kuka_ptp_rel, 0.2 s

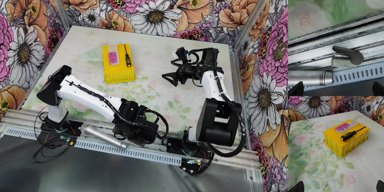R joints -1 70 48 -29 -63 -46, 275 -159 211, 30 89 -35, 95 -32 -1, 95. L joints -98 109 89 -71 -11 -82, -18 -48 91, 19 0 -98, -27 -96 -5, 94. Camera -314 -138 852, 55 8 -83, 18 -98 2

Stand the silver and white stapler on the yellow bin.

L: PTP_REL {A1 -0.75, A2 0.41, A3 0.10, A4 0.36, A5 0.09, A6 -0.53}
L: GRIP(94.2)
